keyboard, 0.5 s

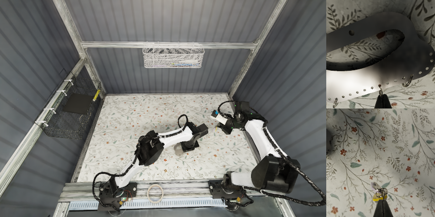R 351 709 436, -31 87 40, 56 -18 81, 0. L 170 835 335, 7 100 -1, 97 -6 24, 2. Camera 876, 1 78 63, 100 -1 0

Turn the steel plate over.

R> x1 L> d2 f11 s4 x2
